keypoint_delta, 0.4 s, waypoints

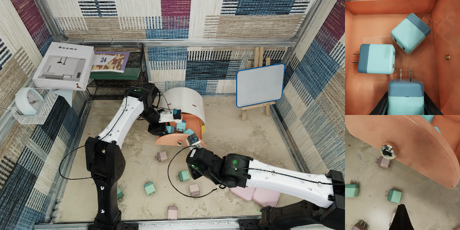R 84 689 337, -30 73 62, 89 -1 45, 0. L -19 685 469, 56 83 -7, -9 -2 -100, 41. Camera 885, 0 77 63, 100 0 0

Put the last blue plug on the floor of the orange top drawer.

R501500501498500498498500498 L500500499501502513499499493
